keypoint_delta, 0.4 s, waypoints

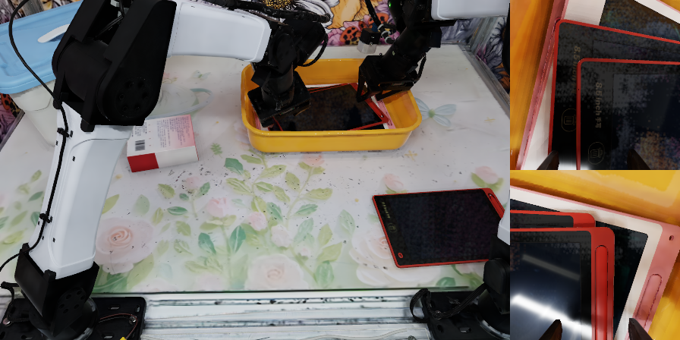R 245 496 658, -26 94 24, 93 18 32, 50. L 50 497 590, 12 91 39, 91 -26 32, 51. Camera 547, -1 75 67, 100 1 0

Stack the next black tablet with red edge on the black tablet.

R498513503504503495496502493 L502507502496501498504498501
